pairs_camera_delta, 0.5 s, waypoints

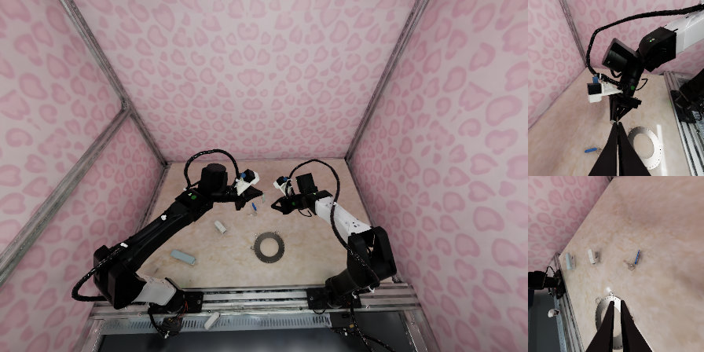R 46 131 839, -76 24 60, 57 -19 80, 9. L -19 64 708, 89 3 46, 27 77 -58, 2. Camera 888, -1 -63 -77

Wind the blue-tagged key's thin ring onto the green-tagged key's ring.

R: position x=-38 y=+16 z=+61 rotation rx=-14.2 ry=+8.9 rz=+12.9 grip=-1 | L: position x=-19 y=-11 z=-21 rotation rx=+8.7 ry=+6.7 rz=+2.1 grip=-2
